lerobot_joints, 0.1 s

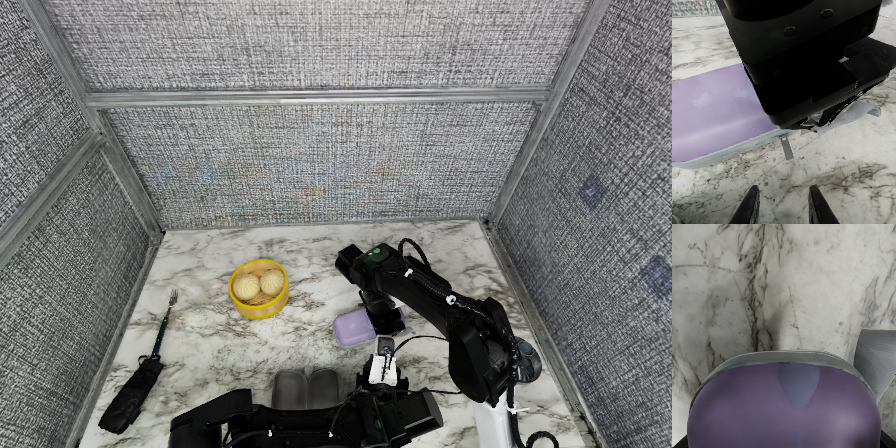R joints 33 120 103 -78 12 108, 337 -125 96, 5 -23 -97, -96 -27 2, 83. L joints -78 113 74 -18 -57 -52, 229 -97 114, 88 -12 -46, -14 -99 0, 30. Camera -64 19 864, 69 -4 -72, -5 -100 1
{"right_j1.pos": 33.0, "right_j2.pos": 119.7, "right_j3.pos": 103.0, "right_j4.pos": -78.3, "right_j5.pos": 12.4, "right_j6.pos": 108.3, "right_grip.pos": 90, "left_j1.pos": -77.8, "left_j2.pos": 112.6, "left_j3.pos": 73.9, "left_j4.pos": -17.8, "left_j5.pos": -56.7, "left_j6.pos": -51.8, "left_grip.pos": 32}

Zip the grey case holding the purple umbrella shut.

{"right_j1.pos": 33.0, "right_j2.pos": 119.8, "right_j3.pos": 103.1, "right_j4.pos": -78.2, "right_j5.pos": 12.8, "right_j6.pos": 108.2, "right_grip.pos": 45, "left_j1.pos": -77.8, "left_j2.pos": 112.7, "left_j3.pos": 74.0, "left_j4.pos": -17.8, "left_j5.pos": -58.2, "left_j6.pos": -51.7, "left_grip.pos": 33}
